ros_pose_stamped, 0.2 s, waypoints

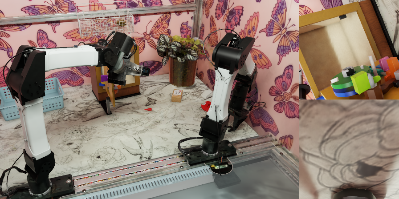R 124 -471 21, -7 20 -98, -95 -32 0, 52. L 307 -44 265, 80 -27 -53, -44 33 -83, 82. Camera -685 148 715, 82 -26 -51, -30 -95 0
right_pose: {position: {x: 0.1245, y: -0.4705, z: 0.0210}, orientation: {x: -0.807, y: 0.581, z: 0.085, w: 0.061}}
right_gripper: {position: 0.0516}
left_pose: {position: {x: 0.3069, y: -0.0436, z: 0.2652}, orientation: {x: -0.446, y: 0.753, z: -0.367, w: 0.316}}
left_gripper: {position: 0.0819}

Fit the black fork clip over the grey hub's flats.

right_pose: {position: {x: 0.1214, y: -0.4674, z: 0.0153}, orientation: {x: -0.810, y: 0.576, z: 0.089, w: 0.062}}
left_pose: {position: {x: 0.3070, y: -0.0434, z: 0.2655}, orientation: {x: -0.446, y: 0.752, z: -0.368, w: 0.316}}
left_gripper: {position: 0.0816}
